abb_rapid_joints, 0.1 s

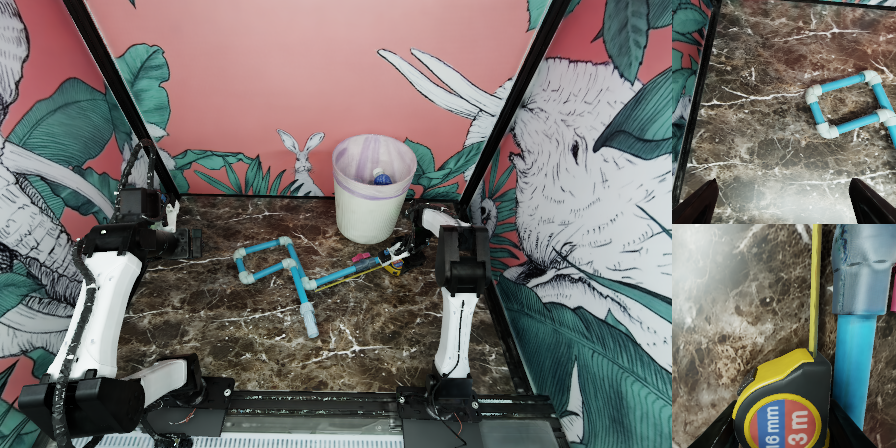R joints 2 126 94 -60 -15 -115, 403 -245 26, -6 27 -96, 90 44 7, 55. L joints 9 62 72 -65 0 0, 263 342 268, 56 8 -83, 14 -99 0, 92. Camera -175 -42 882, 65 1 -76, 4 -100 2
T_ROB_R: MoveAbsJ [1.9,126.3,93.9,-59.6,-15.4,-115.3], vmax, fine, tool0;
T_ROB_R: g_MoveTo 55.1;
T_ROB_L: MoveAbsJ [9.2,62.0,72.1,-65.0,0.0,0.4], vmax, fine, tool0;
T_ROB_L: g_MoveTo 92.2;

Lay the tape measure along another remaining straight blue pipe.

T_ROB_R: g_MoveTo 41.1;
T_ROB_L: g_MoveTo 93.0;
